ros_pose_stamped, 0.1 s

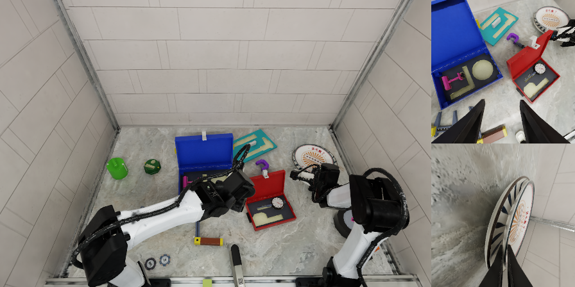R 435 -384 31, 80 -22 -56, 54 -16 83, 6. L 266 -3 172, 59 -27 -76, -41 -91 1, 57. Camera -122 66 886, 65 -1 -76, -1 -100 1
right_pose: {position: {x: 0.4347, y: -0.3845, z: 0.0312}, orientation: {x: 0.704, y: 0.532, z: 0.287, w: 0.373}}
right_gripper: {position: 0.0059}
left_pose: {position: {x: 0.2662, y: -0.0032, z: 0.1716}, orientation: {x: 0.918, y: -0.196, z: 0.337, w: 0.078}}
left_gripper: {position: 0.0566}

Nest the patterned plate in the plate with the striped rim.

right_pose: {position: {x: 0.4337, y: -0.3839, z: 0.0296}, orientation: {x: 0.703, y: 0.536, z: 0.285, w: 0.370}}
right_gripper: {position: 0.0192}
left_pose: {position: {x: 0.2660, y: -0.0030, z: 0.1715}, orientation: {x: 0.918, y: -0.196, z: 0.336, w: 0.078}}
left_gripper: {position: 0.0563}
